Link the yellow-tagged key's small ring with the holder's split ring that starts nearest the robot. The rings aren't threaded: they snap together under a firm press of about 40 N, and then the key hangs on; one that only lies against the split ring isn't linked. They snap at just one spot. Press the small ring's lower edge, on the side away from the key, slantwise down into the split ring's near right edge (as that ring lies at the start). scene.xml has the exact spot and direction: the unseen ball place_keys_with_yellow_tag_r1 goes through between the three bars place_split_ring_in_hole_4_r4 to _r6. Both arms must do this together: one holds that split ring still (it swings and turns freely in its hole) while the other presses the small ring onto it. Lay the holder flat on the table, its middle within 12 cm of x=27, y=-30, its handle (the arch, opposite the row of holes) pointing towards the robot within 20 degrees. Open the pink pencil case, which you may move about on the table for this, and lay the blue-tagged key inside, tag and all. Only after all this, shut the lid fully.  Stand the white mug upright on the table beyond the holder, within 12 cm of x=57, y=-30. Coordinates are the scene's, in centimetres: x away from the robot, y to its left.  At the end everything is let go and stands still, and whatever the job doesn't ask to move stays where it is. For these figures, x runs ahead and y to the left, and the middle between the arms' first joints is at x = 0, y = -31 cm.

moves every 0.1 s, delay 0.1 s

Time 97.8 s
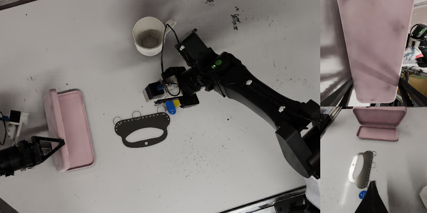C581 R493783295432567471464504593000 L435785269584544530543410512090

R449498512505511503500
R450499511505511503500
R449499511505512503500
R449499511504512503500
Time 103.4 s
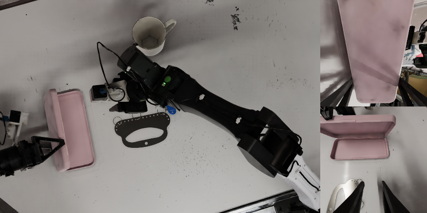C581 R468786297434573485481502598040 L435785269584544530543410512090

R549480506505499489500
R547479506505499490500
R535479505505499493500
R531481504504499493500
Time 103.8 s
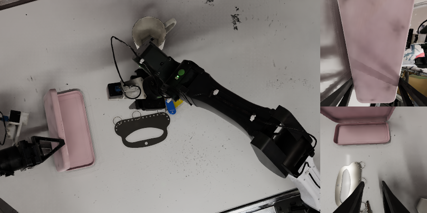C581 R481785299443581486480503598040 L435785269584544530543410512090

R529484502504499494500
R529485502503499494500
R527483502503499495500
R523481503504499496500
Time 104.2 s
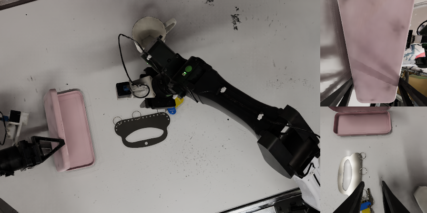C581 R486786299447584486480503598040 L435785269584544530543410512090

R520481502504499497500
R519482501503500497500
R518483501503500497500
R518483501503500497500
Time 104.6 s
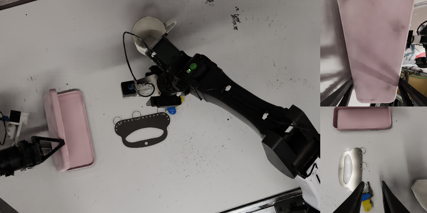C581 R490785300450586487479503598040 L435785269584544530543410512090

R517483501503500497500
R514483500503500498500
R512483500
R510483500
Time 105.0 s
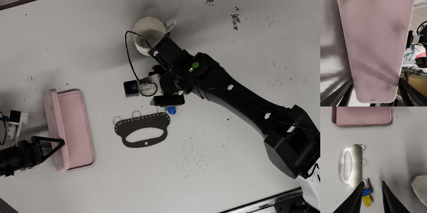C581 R492785300452587487479503598040 L435785269584544530543410512090

R510483500
R509483500
R509483500
R507484501
